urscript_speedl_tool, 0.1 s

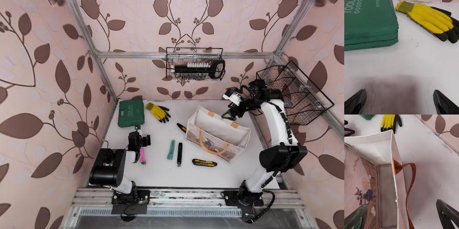R 304 607 507, -53 78 33, 59 6 80, 93. L -212 850 491, 3 55 83, 100 -4 -1, 93. Camera 891, 0 78 62, 100 1 0

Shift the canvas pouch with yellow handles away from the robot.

speedl(in_tool([0.000, 0.000, 0.000, 0.01, 0.00, -0.03]), a=5) # right
rq_move(0) # right
speedl(in_tool([0.000, 0.000, 0.000, 0.00, 0.00, 0.00]), a=5) # left
rq_move(0) # left
